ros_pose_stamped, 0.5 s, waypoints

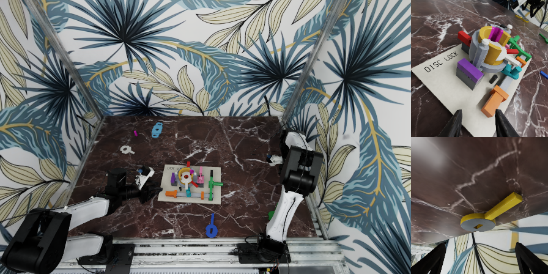R 322 -500 49, -29 -39 -87, 79 -61 1, 83. L 250 134 70, 38 -79 -48, -78 -55 28, 38. Camera -113 -65 890, 62 -1 -79, -1 -100 1
right_pose: {position: {x: 0.3222, y: -0.4995, z: 0.0486}, orientation: {x: 0.869, y: 0.426, z: -0.224, w: 0.115}}
right_gripper: {position: 0.0835}
left_pose: {position: {x: 0.2497, y: 0.1337, z: 0.0700}, orientation: {x: 0.794, y: -0.331, z: 0.383, w: 0.337}}
left_gripper: {position: 0.0380}

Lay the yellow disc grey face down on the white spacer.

right_pose: {position: {x: 0.3163, y: -0.5070, z: 0.0201}, orientation: {x: 0.872, y: 0.417, z: -0.231, w: 0.109}}
right_gripper: {position: 0.0842}
left_pose: {position: {x: 0.2494, y: 0.1337, z: 0.0696}, orientation: {x: 0.794, y: -0.332, z: 0.383, w: 0.336}}
left_gripper: {position: 0.0383}
